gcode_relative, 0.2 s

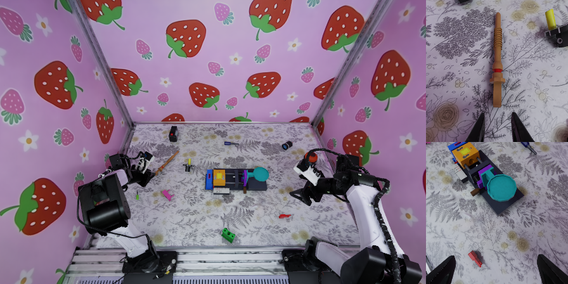R 232 -272 182, 41 53 -74, 78 -63 -1, 91. L 368 367 53, 57 -37 -73, -55 -84 0, 29. Camera -123 66 883, 64 0 -77, -1 -100 0

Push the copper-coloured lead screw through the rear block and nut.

T1 G91 G1 X0.0 Y0.0 Z0.0 A0.0 B0.0 C0.0 S92.0
T2 G91 G1 X4.1 Y-1.3 Z-3.0 A0.0 B0.0 C0.0 S28.7
